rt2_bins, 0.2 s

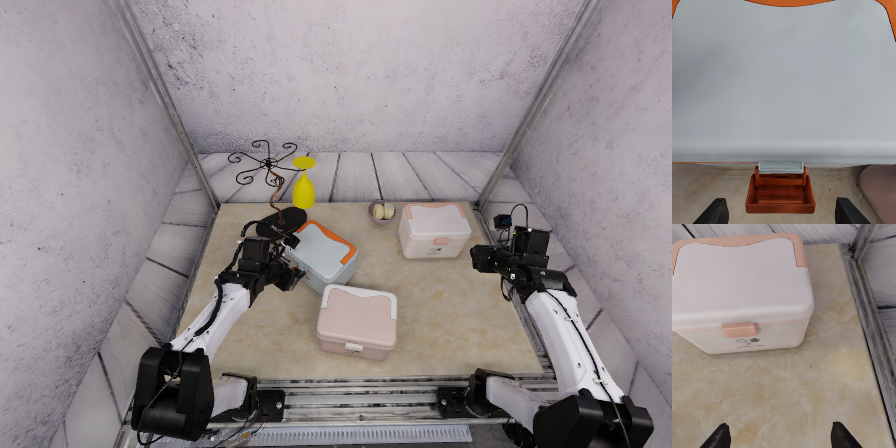R 329 -352 245, 75 -5 -65, -7 -100 0, 58. L 334 189 162, 56 -47 -68, -62 -78 3, 58. Camera -121 75 900, 65 -2 -76, -2 -100 1

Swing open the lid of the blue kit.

0 128 128 128 128 128 128 90 130 127 134 145 148 127 91
